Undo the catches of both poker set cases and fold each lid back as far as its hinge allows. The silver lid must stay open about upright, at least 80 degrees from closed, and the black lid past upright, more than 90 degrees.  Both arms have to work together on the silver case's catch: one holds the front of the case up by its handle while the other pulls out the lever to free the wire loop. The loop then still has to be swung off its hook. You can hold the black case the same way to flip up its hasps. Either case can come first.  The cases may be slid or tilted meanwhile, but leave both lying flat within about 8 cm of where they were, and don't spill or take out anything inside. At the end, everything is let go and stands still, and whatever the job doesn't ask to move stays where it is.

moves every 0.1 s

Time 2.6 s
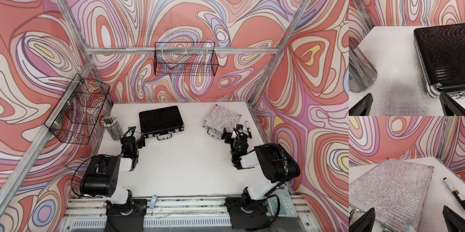C550 R590698388513516598599501487095 L430705378485536592599504514095

R490504495497500499490 L505498498503495501474
R480509491493501497490 L511496496507490501474
R459507486492498496475 L530503492508488499460
R445501482492497496481 L540510487508487497466
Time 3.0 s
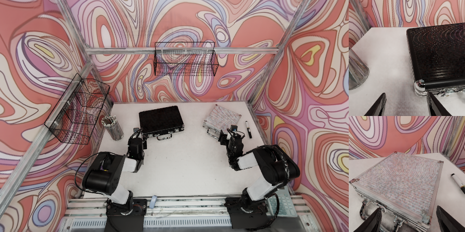C550 R583701386510520597600498490077 L437706377484534593599504515058

R435494483494495497471 L544513486506488496475
R431489486496495498480 L540512487506489495492
R428490493499494500477 L529508492506490494500
R426494497499493502487 L524503497506492494500
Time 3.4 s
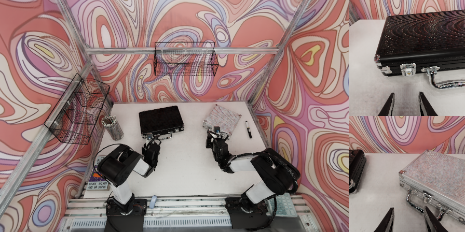C550 R552697380494524597600496507039 L457714372484534593599502516034

R427508503498493502491 L512498501506493494500
R427521508497493501500 L504495503505495495500
R429530511496493500500 L498496503504495497500
R430533512496493500500 L497496503503496498500
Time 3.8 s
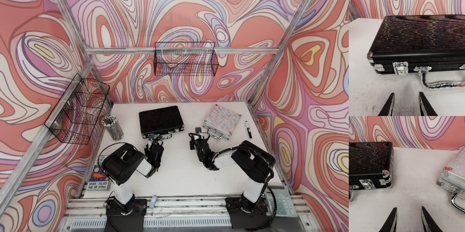C550 R527705381482528594598497520034 L460714372483532593598497518034

R438527512497494500500 L497497502502496499500
R445523511497495501500 L498497502502497499500
R458516509498496501500 L498497502502497500500
R467512507499497501500 L498497502
